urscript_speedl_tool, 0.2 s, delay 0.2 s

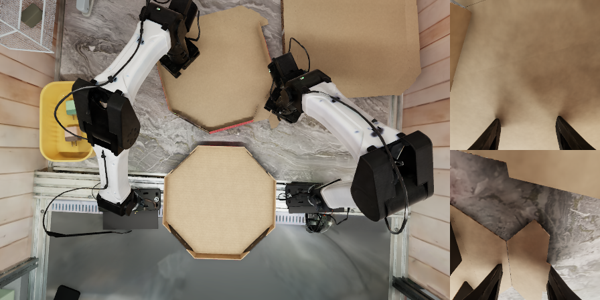R 172 724 141, 0 100 -1, 86 -1 -51, 49. L -137 724 288, -1 100 1, 69 0 73, 59. Camera 739, 0 100 2, 100 0 0

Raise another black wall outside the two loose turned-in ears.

speedl(in_tool([-0.009, -0.036, -0.042, 0.32, 0.00, -0.03]), a=5) # right
rq_move(137) # right
speedl(in_tool([-0.001, 0.001, 0.000, 0.00, 0.00, 0.00]), a=5) # left
rq_move(91) # left
